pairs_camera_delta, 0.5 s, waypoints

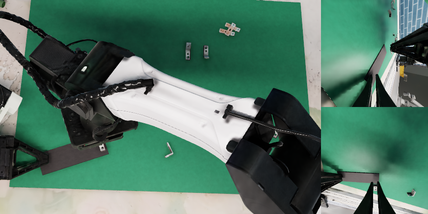R -102 45 838, -13 34 93, 93 -28 23, 7. L -201 87 840, 81 9 58, 59 -10 -80, 7. Camera 854, 7 -32 -94

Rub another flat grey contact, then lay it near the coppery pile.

R: position x=-15 y=+5 z=+17 rotation rx=-2.0 ry=+2.2 rz=+7.7 grip=-7 | L: position x=-12 y=+18 z=+16 rotation rx=-4.3 ry=-5.9 rz=-0.4 grip=+1
